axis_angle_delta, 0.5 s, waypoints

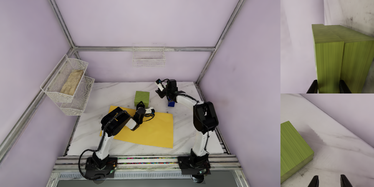R 518 -105 142, 68 47 -57, 65 -74 17, 32. L 430 37 65, 96 -12 -24, -24 3 -97, 30. Camera -122 60 885, 63 -1 -78, -1 -100 1

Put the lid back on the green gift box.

right position: 0.0 0.1 0.1; rotation: 0.50 0.59 -0.64 0.1
left position: -0.5 0.4 -0.3; rotation: 0.94 0.19 -0.29 1.7; gripper: 2.6
